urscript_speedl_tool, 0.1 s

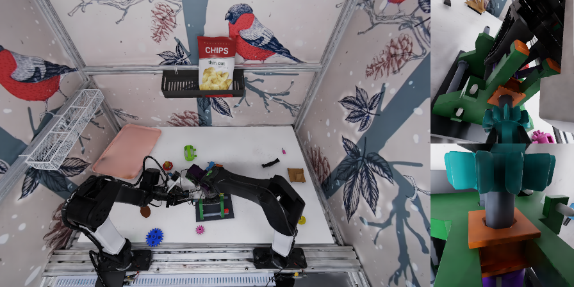R -28 798 366, -3 97 25, -11 -25 96, 36. L -129 797 355, 97 24 -5, 8 -50 -86, 18. Camera 881, -1 77 64, 100 1 0

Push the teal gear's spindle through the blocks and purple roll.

speedl(in_tool([0.000, 0.000, 0.000, 0.00, 0.00, 0.00]), a=5) # right
rq_move(163) # right
speedl(in_tool([0.008, 0.001, 0.026, 0.00, 0.00, 0.00]), a=5) # left
rq_move(255) # left
